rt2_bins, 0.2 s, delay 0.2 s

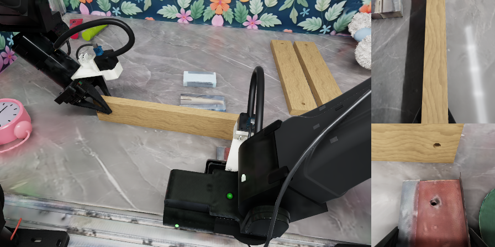R 152 -61 17, 73 -6 -68, -9 -100 -1, 63. L 294 205 42, -8 -66 -75, -99 14 -1, 19. Camera -104 28 419, 69 1 -73, 4 -100 2

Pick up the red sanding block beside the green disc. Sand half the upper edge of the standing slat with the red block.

0 133 128 156 128 128 127 196 128 128 128 128 128 128 255
